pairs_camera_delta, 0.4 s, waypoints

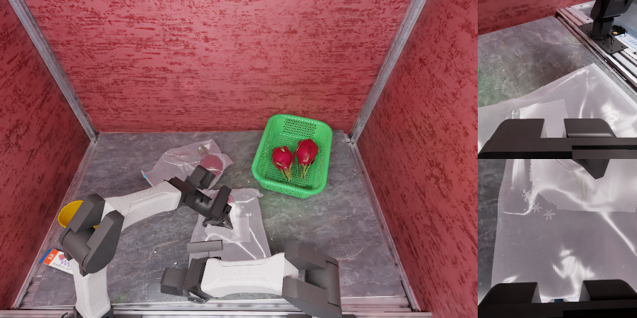R -68 377 799, 7 18 98, 99 -11 -5, 11. L -30 221 880, 79 56 25, -37 76 -53, 0. Camera 886, 1 -64 -77

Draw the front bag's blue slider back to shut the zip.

R: position x=-48 y=+3 z=+2 rotation rx=+0.9 ry=+0.3 rz=-1.2 grip=-11 | L: position x=-13 y=+19 z=+18 rotation rx=-1.2 ry=-4.2 rz=+2.1
